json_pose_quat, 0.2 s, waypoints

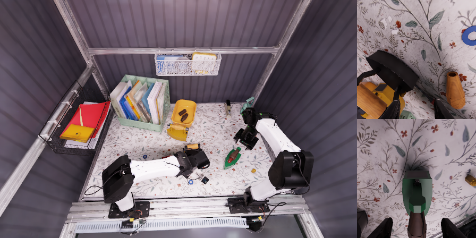R 275 -312 146, 0 0 -100, -72 -70 0, 53. L 190 -10 102, 44 -13 -89, -64 65 -42, 39. Camera -118 57 883, 63 -2 -78, -4 -100 0
{"right": {"position": [0.275, -0.312, 0.146], "rotation": [0.001, 0.922, -0.388, 0.000], "gripper": 0.053}, "left": {"position": [0.190, -0.010, 0.102], "rotation": [0.182, -0.388, 0.890, -0.155], "gripper": 0.039}}

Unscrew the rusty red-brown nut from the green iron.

{"right": {"rotation": [0.000, 0.921, -0.389, -0.001], "gripper": 0.054}, "left": {"position": [0.194, -0.088, 0.142], "rotation": [0.238, -0.282, 0.863, -0.345], "gripper": 0.038}}
